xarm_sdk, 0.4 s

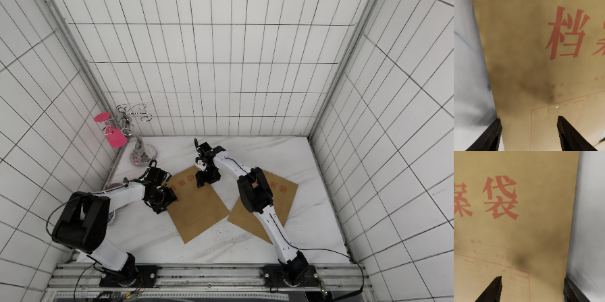R 395 50 23, -6 34 -94, 53 -79 -32, 60. L 288 200 22, 18 -25 -95, 55 -77 31, 61. Camera -126 -59 899, 64 0 -77, 0 -100 0
right.set_servo_cartesian([394.5, 49.7, 23.2, -161.3, -7.4, 31.4])
right.set_gripper_position(551)
left.set_servo_cartesian([288.4, 199.5, 22.2, 161.8, 0.0, 35.5])
left.set_gripper_position(556)

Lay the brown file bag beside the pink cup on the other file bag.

right.set_servo_cartesian([378.4, 62.5, 55.2, -159.9, -6.2, 31.9])
right.set_gripper_position(552)
left.set_servo_cartesian([290.7, 187.7, 57.0, 160.8, 0.7, 34.4])
left.set_gripper_position(550)
